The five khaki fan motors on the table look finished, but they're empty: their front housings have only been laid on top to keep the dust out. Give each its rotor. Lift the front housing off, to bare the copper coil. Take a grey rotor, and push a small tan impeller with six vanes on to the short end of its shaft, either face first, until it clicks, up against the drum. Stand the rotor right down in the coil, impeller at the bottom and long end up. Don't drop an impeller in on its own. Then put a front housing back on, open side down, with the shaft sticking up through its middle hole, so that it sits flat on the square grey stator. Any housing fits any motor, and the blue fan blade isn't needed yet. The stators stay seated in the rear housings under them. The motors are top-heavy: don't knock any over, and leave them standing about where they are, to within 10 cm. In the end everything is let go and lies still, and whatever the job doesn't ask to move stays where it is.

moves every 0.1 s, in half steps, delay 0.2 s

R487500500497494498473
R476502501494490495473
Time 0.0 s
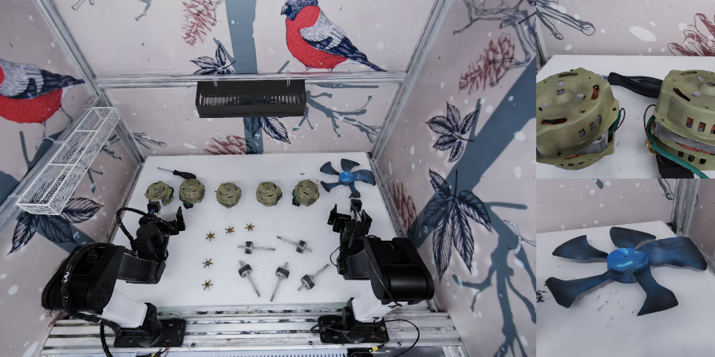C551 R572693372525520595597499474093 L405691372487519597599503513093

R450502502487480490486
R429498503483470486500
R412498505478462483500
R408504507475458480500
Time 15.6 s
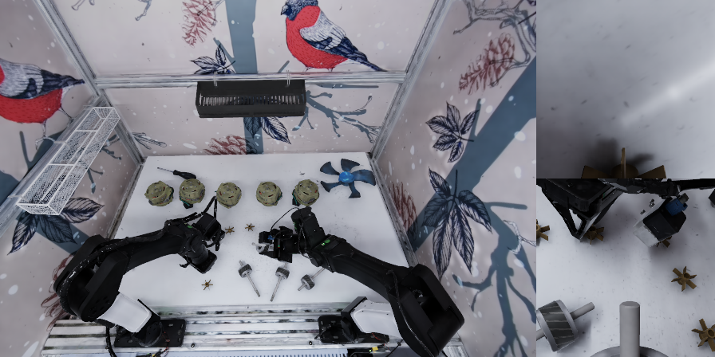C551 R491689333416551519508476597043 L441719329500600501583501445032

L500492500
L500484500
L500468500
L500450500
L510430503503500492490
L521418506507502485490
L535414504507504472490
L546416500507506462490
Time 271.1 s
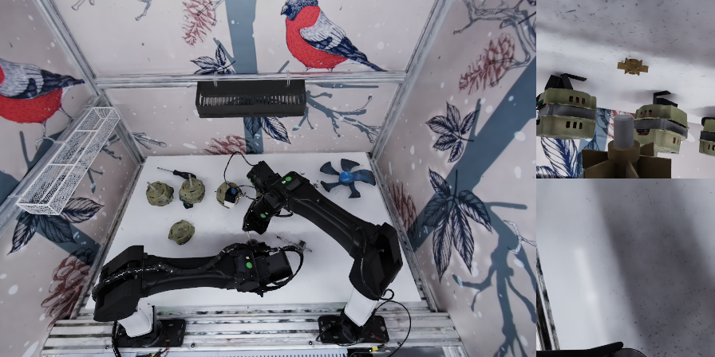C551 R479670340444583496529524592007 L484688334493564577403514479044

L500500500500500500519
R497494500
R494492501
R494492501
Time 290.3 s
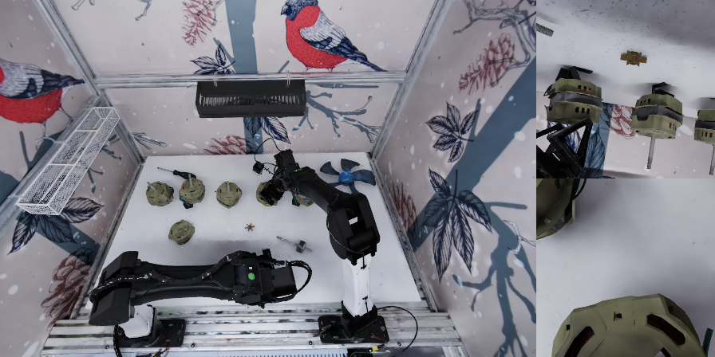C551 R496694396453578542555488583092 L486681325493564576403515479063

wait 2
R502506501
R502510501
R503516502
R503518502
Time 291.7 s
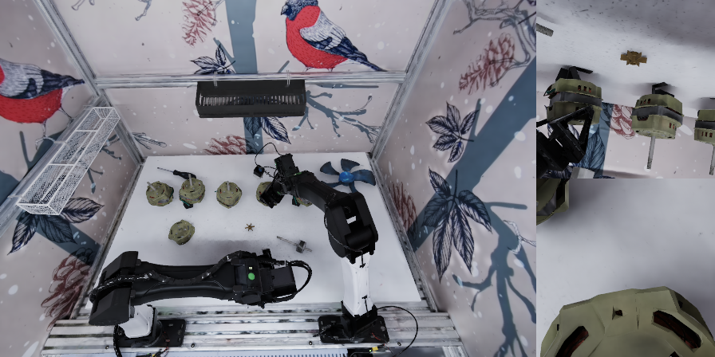C551 R497699396454578542555488583092 L486681325493564576403515479063

hold
hold
hold
hold
hold
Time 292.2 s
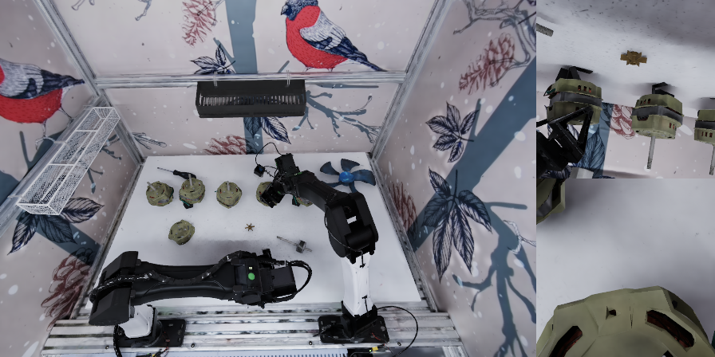C551 R497698396454578543555488582092 L486681325493564576403515479063

hold
R498500499499500502477
R498500499499500502477
R500500500500500500488
R500500500500500500490
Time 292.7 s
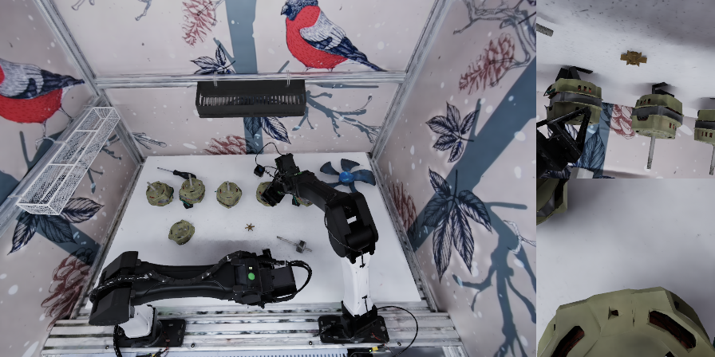C551 R497698396453578542555488583081 L486681325493564576403515479063

R500500500500500500490
R500500500500500500490
R498496499
R498492499
R497484498
R495476496
R494464495
R492452494
R492436494
R492422497
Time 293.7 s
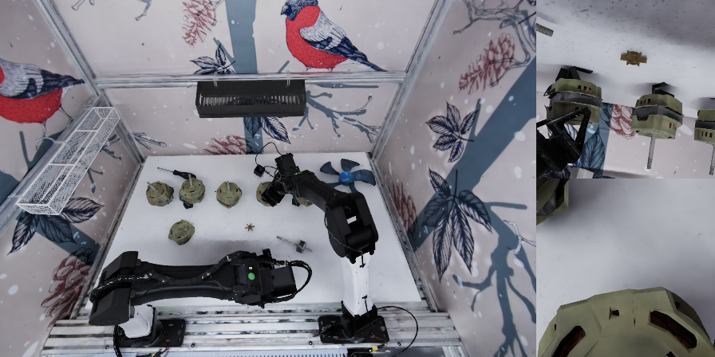C551 R497698396453578541555489583080 L486681325493564576403515479063

R495408491505504504490
R498400483506506505490
R516398464505516507490
R532394454507526511490
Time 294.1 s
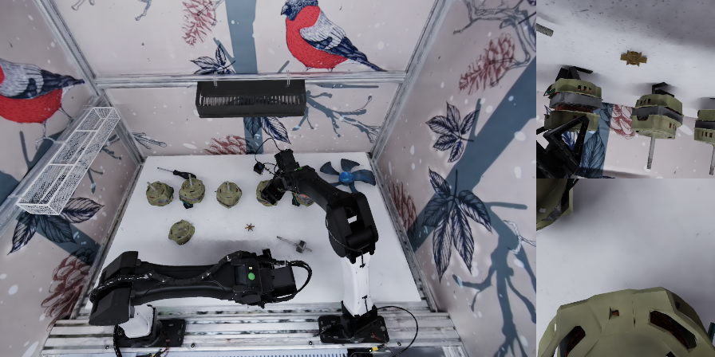C551 R497695395454580539555490583080 L486681325493564576403515479063

R550406443506534512490
R563426440503540512490
R559442455503540512490
R564446464506542512490
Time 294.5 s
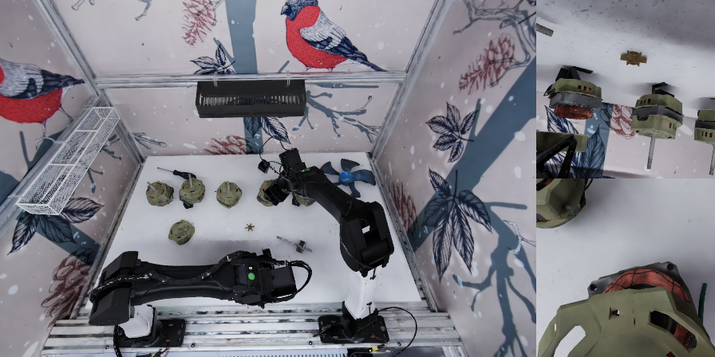C551 R502685387456579543562493578080 L486681325493564576403515479063

R572444473509546515490
R567442479510542513490
R571438487512544514490
R576438491510546516490
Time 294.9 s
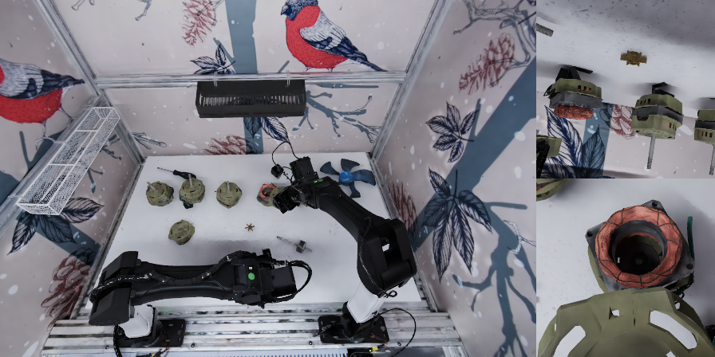C551 R512684378461579547576498566080 L486681325493564576403515479063

R570448492509540512490
R575448498509542512490
R577450502506540512490
R580456499504540511490
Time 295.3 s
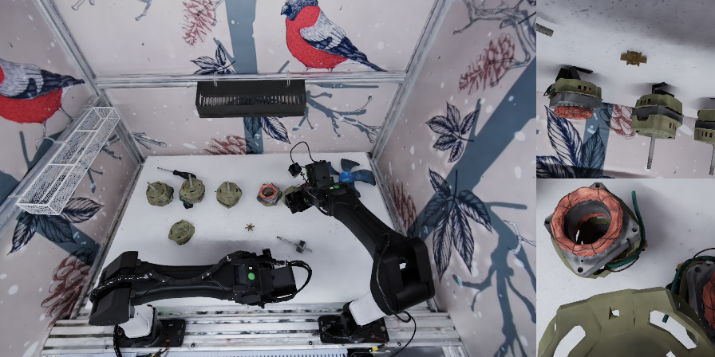C551 R523680376467577555587502550080 L486681325493564576403515479063

R574460500504536508490
R558464497504528508490
R547466496505524507490
R539468495505520507490
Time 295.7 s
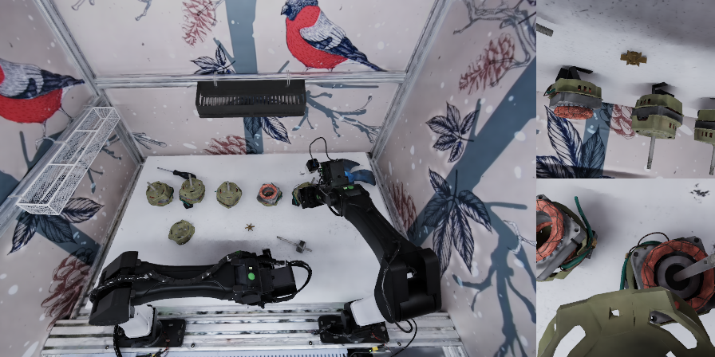C551 R535677377474576560594507533080 L486681325493564576403515479063

R532466495506516505490
R524466496508512503490
R521466496508512503490
R518466496508512503490
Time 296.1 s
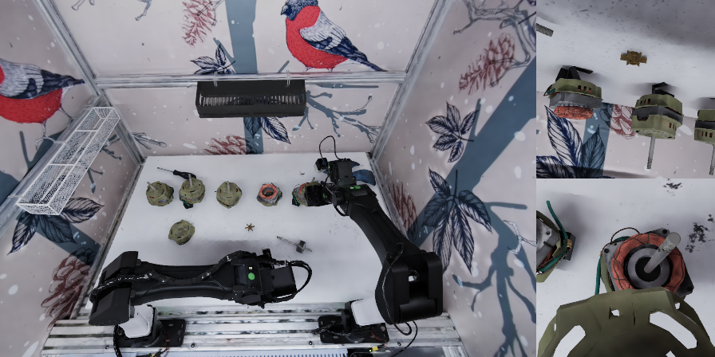C551 R541676377477576561596509525080 L486681325493564576403515479063

R521464496508512503490
R522464497508512503490
R520464498508510503490
R512462497509508502490
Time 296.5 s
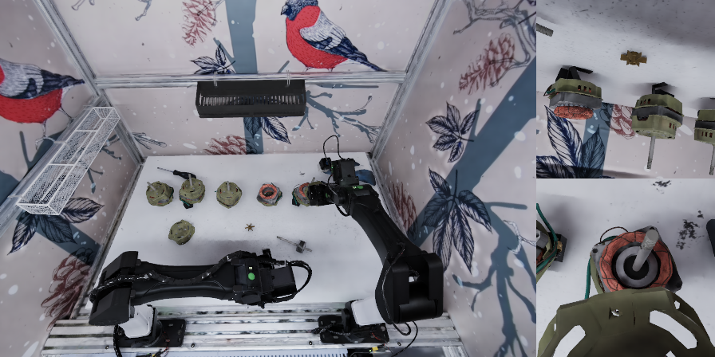C551 R543676377479576561597510521080 L486681325493564576403515479063

R505462497509506502490
R502462497509504502490
R502460497510504500490
R503460500510504500490
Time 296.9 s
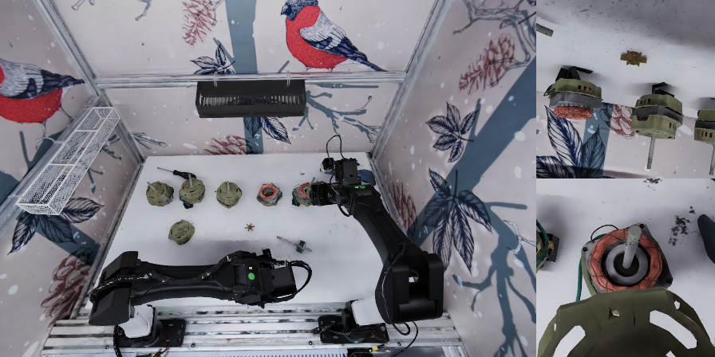C551 R545677377480577561598511519080 L486681325493564576403515479063

R503464500510504500490
R505474504507504501490
R503484505
R502492504
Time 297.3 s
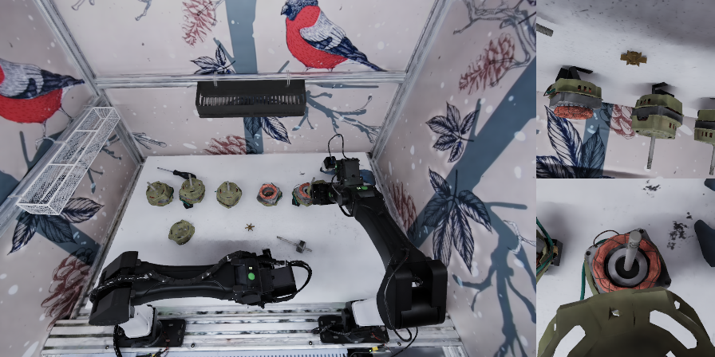C551 R545673377480575563598511518080 L486681325493564576403515479063

hold
hold
hold
hold
